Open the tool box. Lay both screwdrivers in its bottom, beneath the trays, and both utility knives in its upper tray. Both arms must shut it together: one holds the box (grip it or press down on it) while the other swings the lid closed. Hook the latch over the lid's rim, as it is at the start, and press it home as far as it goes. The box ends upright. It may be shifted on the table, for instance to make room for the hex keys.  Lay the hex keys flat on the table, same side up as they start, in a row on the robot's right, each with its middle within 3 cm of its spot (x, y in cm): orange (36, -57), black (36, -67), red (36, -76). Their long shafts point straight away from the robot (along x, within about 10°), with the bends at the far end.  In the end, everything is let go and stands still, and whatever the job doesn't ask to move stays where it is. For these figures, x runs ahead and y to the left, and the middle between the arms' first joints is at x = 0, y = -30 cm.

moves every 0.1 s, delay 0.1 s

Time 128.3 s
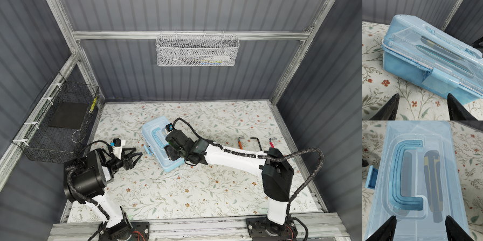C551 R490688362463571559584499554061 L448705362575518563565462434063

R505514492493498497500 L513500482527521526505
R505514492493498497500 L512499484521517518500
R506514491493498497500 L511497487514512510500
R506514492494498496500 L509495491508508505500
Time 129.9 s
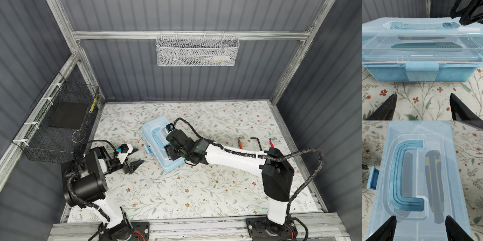C551 R490689362461571558584501554061 L451705357582523552554499416069

R506512493496499496500
R506512493496499496500
R506512493496498495500
R506512493496498495500
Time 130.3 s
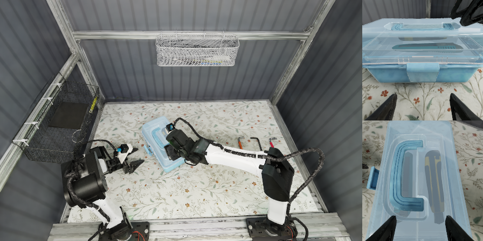C551 R490689362461571558584501554061 L451705358582523553554499416069

R506512493496498495500 L500502499
R506512493496498496500 L500502498
R506512493496498496500 L507504505
R506512493496498495500 L514507511500500499500
R506512493496499495500 L518508514
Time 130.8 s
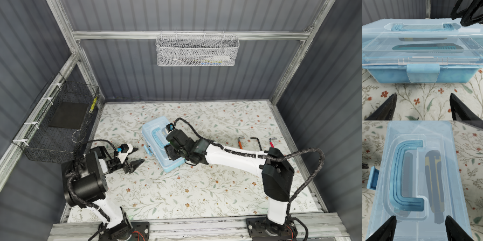C551 R490689362461571558584502554061 L452705358582523552553499416069

R506512493496499495500 L515509517
R506512493496499495500 L511510519499496501500
R506512493496498495500 L510511520499495502500
R506512493496498495500 L504510517499495502500
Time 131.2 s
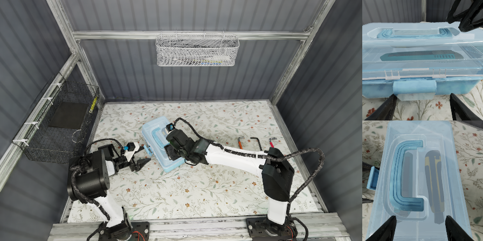C551 R490689362461571558584502554061 L459706361585520549550499413069

R506512493496498495500 L498509513499494502500
R506512493496499495500 L494509510499494503500
R506512493496499495500 L494510507498494503500
R506512493496499495500 L494511506498495503500
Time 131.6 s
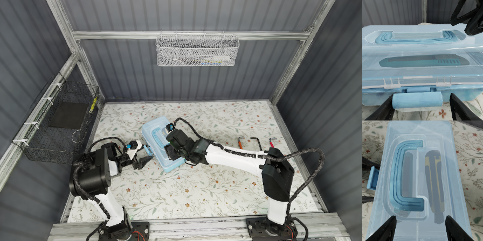C551 R490689362461571558584502554061 L461705363585519550551499414069

R506512493496498495500 L494511505498495503500
R506512493496498495500 L495510504498496502500
R506512493496498495500 L497506503499497502500
R506511493496499495500 L499503502
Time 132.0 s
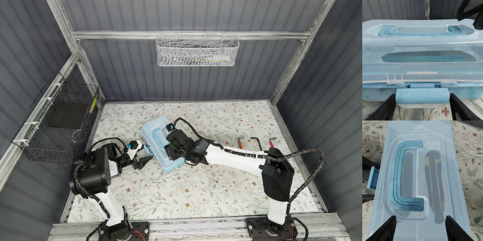C551 R490689362461571558584502554061 L460708364583521552553499415069

R506512493496499495500
R506511493496498495500
R506511493496498495500
R506512493496498495500
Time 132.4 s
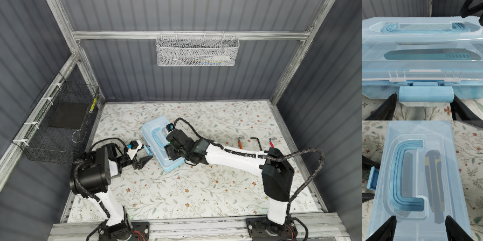C551 R490689362461571558584502554061 L460708365582522553555499416069

R506512493496498495500 L500500499500501499466
R506511493496498495500 L500500499500501499466
R506511493496498495500 L500500499500501499483
R506511494496498495500 L501499500500501500490
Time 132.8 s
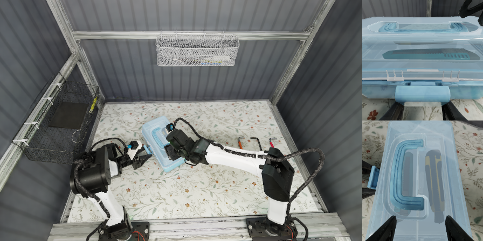C551 R490689362461571558584502554061 L460708364582522553554499416046

R506511494496498495500 L501499500500501500490
R506511493496498495500 L500499500500501500490
R506511493496498495500
R506511494497498495500
R506511494497498495500 L500499500494500509490
R506511493497498495500 L499499499488500519490
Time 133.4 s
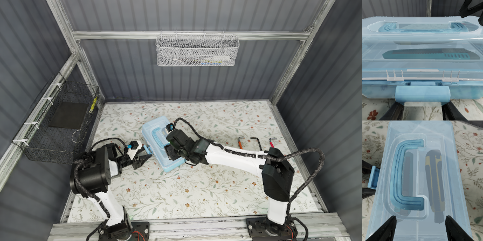C551 R490689362461571558584502554061 L460709364582523552554499416046

R506511494497499495500 L497499498482499527490
R506511494497499495500 L496500496480498532490
R506511494497499495500 L496504496482498528490
R506511494497499495500 L495507495485498524490
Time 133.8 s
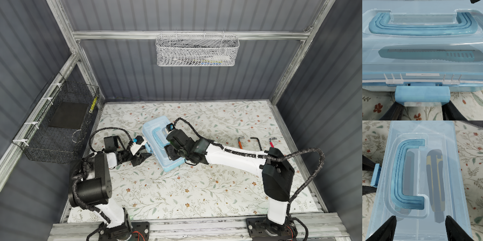C551 R490689362461572558584502554061 L460708365575548546553499415046

R506511494497499495500 L496510495489498516490
R506511494497499495500 L496511495492498511490
R506511494497499495500 L497511496494498508490
R506511494497499495500 L498513496495498507490
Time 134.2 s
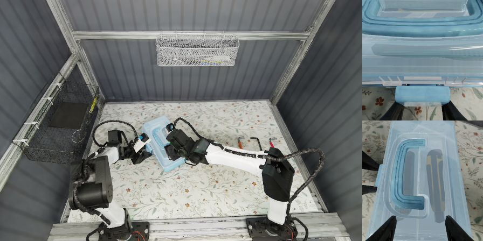C551 R490689362461572558584502554061 L460709365567561542553499415046

R506511494497499495500 L500513498496498504490
R506511494497499495500 L501513499498498502490
R506511494497499495500 L503513500500499499490
R506511494497499495500 L505513501502499496490
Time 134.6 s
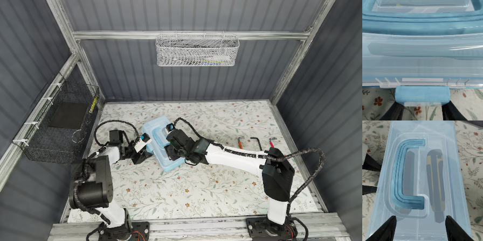C551 R490689362461572558584502554061 L460710365566563541553499415046

R506511494497499495500 L506511502504499493490
R506511494497499495500 L506509502505499491490
R506511494497499495500 L506507502506499489490
R506511494497499495500 L507505502507499488490
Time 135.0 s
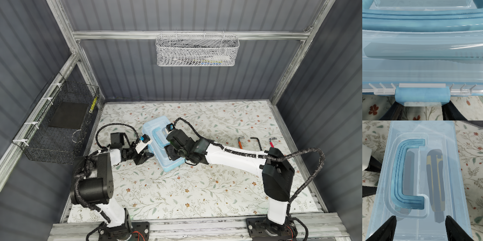C551 R490689362461572557584502554061 L462712367571556544553499415046

R506511494497499495500 L506505501505499491490
R506511494497499495500 L503504500502499495490
R505511494497499495500 L502504500
R506511494497499495500 L501505500
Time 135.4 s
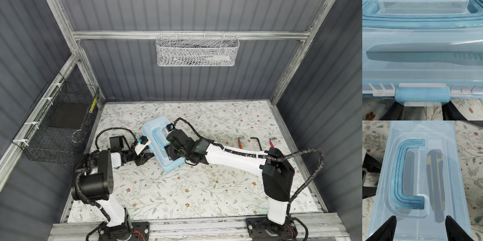C551 R490689362461572557584502554061 L463712367575547547553499415046

R505511494497499495500 L501505500
R506511495497499495500 L501505500
R506511494497499495500 L501504500
R505511494497499495500 L501505500
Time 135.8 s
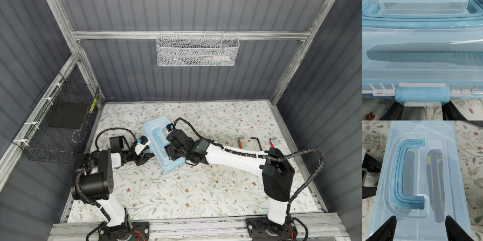C551 R490689362461572557584502554061 L463712367575546547553499415046

R505511494497499495500 L501505500
R505511494497499495500 L500502500499499501514
R505511494497499495500 L500499500499499501512
R505511494497499495500 L500499500499499501509
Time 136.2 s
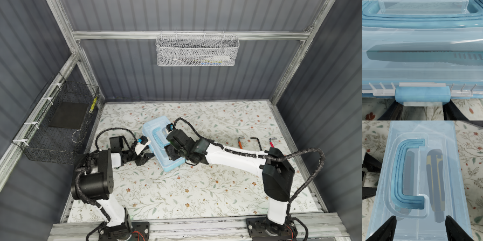C551 R490689362461572557584502554061 L463712367575546547553499415053

R505511494497499495500
R505511494497499495500 L492497496500499499500
R505511494497499495500 L483494492501500497500
R505511494497499495500 L477492488503501496500
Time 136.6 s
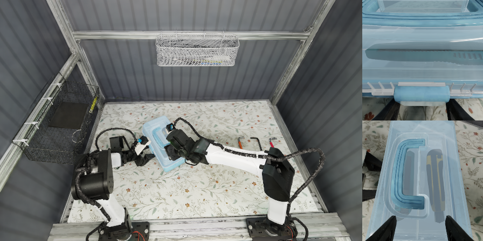C551 R490689362461572557584502554061 L463712367575546547554498416058

R505511494497499495500 L474489485504503494500
R505511494497499495500 L486488488505505495500
R505511494497499495500 L497487492504505496500
R505511494497499495500 L503488497504505497500
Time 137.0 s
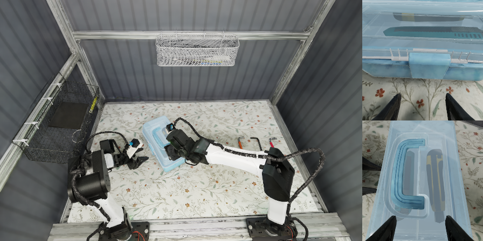C551 R490689362461572557584502554061 L455712363575544549555497417058

R505511494497499495500 L504489499504504497500
R505511494497499495500 L503489501504503497500
R505511494497499495500 L502489502504502497500
R505511494497499495500 L501490502503502498460
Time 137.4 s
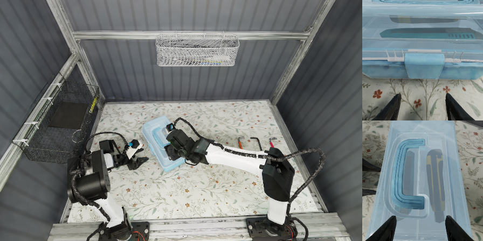C551 R490689362461572557584502554061 L455712362577543547553497415058

R505511494497499495500 L500492501502501499460
R505511494497499495500 L500495501501501499479
R505511494497499495500 L501497499
R505511494497499495500 L500498500
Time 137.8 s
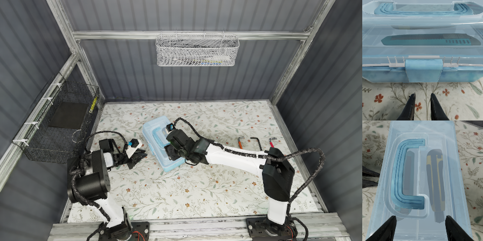C551 R490689362461572557584502554061 L456710363579541546552498414018

R505511494497499495500
R505511494497499495500
R505511494497499495500
R505511494497499495500 L505501503
